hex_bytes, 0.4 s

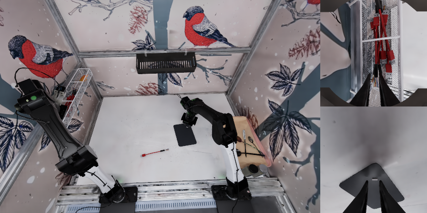R 191 861 530, -1 100 1, 90 1 -43, 25. L -508 528 397, -40 82 40, 90 44 0, 18. Camera 891, -1 77 64, 100 1 0

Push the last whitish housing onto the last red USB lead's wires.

7F280F83E7E77D37EFB6D8047FD7F6800800800C98
